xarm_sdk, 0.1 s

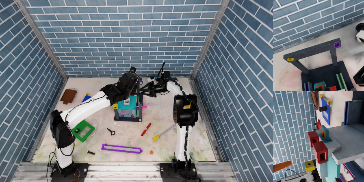R 443 -115 175, 3 96 -27, -8 -27 -96, 33. L 422 -40 281, 85 -13 -51, -27 -94 -21, 7. Camera -120 -86 875, 63 1 -78, 0 -100 -2
right.set_servo_cartesian([442.6, -114.7, 174.7, -106.0, 3.7, -3.0])
right.set_gripper_position(296)
left.set_servo_cartesian([422.2, -39.6, 280.6, -157.8, -56.7, -35.0])
left.set_gripper_position(66)

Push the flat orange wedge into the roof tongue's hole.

right.set_servo_cartesian([442.5, -114.5, 174.7, -106.0, 3.9, -3.0])
right.set_gripper_position(304)
left.set_servo_cartesian([428.5, -37.1, 279.4, -162.1, -57.9, -29.2])
left.set_gripper_position(0)
